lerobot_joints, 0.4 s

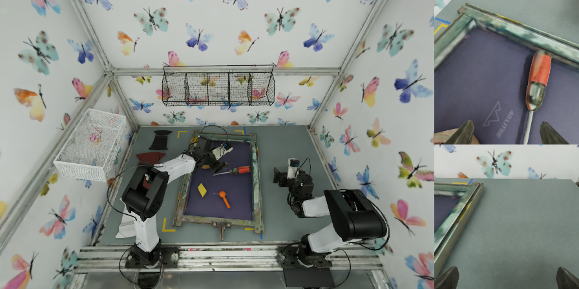R joints 2 90 14 57 0 0, 360 -291 91, 95 3 -33, 3 -100 0, 94. L joints -29 109 71 -7 21 26, 402 15 114, 41 -63 -66, -88 -46 -10, 65. Camera -112 48 870, 63 0 -78, -1 -100 0
{"right_j1.pos": 1.9, "right_j2.pos": 90.3, "right_j3.pos": 13.9, "right_j4.pos": 56.9, "right_j5.pos": -0.2, "right_j6.pos": -0.5, "right_grip.pos": 100, "left_j1.pos": -29.0, "left_j2.pos": 108.8, "left_j3.pos": 71.1, "left_j4.pos": -7.2, "left_j5.pos": 20.9, "left_j6.pos": 26.5, "left_grip.pos": 70}

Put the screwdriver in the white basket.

{"right_j1.pos": 1.9, "right_j2.pos": 90.3, "right_j3.pos": 13.9, "right_j4.pos": 56.9, "right_j5.pos": -0.2, "right_j6.pos": -0.5, "right_grip.pos": 100, "left_j1.pos": -32.9, "left_j2.pos": 123.3, "left_j3.pos": 95.3, "left_j4.pos": -32.9, "left_j5.pos": 28.4, "left_j6.pos": 38.2, "left_grip.pos": 66}
